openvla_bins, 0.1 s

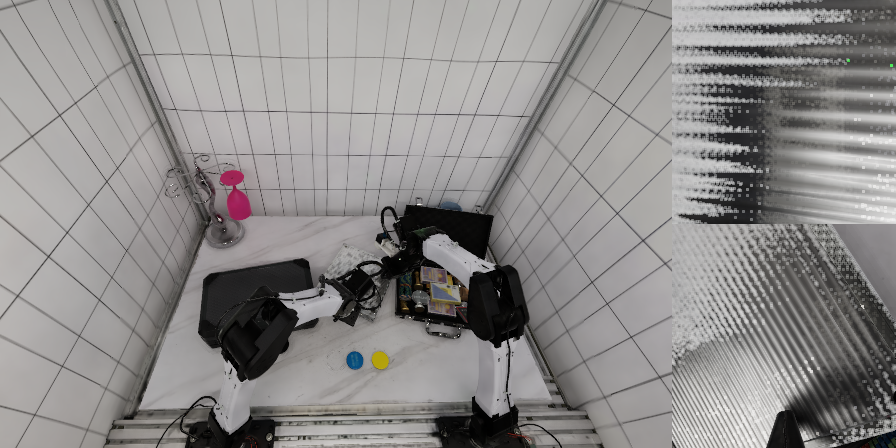R 157 169 938, -41 56 72, 82 -12 56, 0. L 19 275 914, 1 37 93, 90 40 -17, 59. Camera 877, 2 -68 -73

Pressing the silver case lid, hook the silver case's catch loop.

128 128 128 128 128 128 0 128 126 127 136 122 134 164
